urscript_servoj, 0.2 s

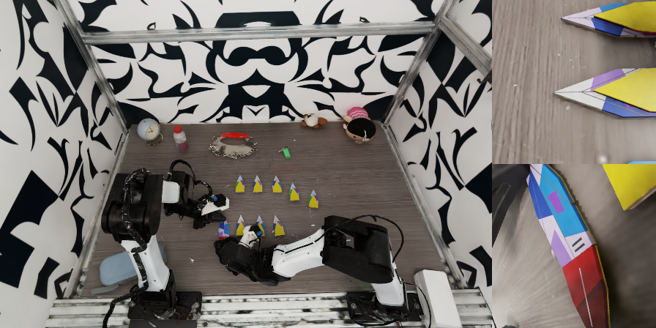R joints 79 119 59 18 24 110, 164 162 24, 53 59 -61, -41 -45 -79, 34. L joints -1 105 44 -23 51 84, 269 165 16, 2 -77 -63, -100 -2 0, 2. Camera -148 70 882, 60 1 -80, 1 -100 -1
servoj([1.3749, 2.0775, 1.0250, 0.3088, 0.4206, 1.9133]) # right
rq_move(163) # right
servoj([-0.0247, 1.8409, 0.7706, -0.3945, 0.8932, 1.4733]) # left
rq_move(250) # left

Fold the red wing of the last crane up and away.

servoj([1.3560, 2.0833, 1.0656, 0.2535, 0.3989, 1.8954]) # right
servoj([-0.0217, 1.8455, 0.7634, -0.3994, 0.8680, 1.4808]) # left
rq_move(251) # left
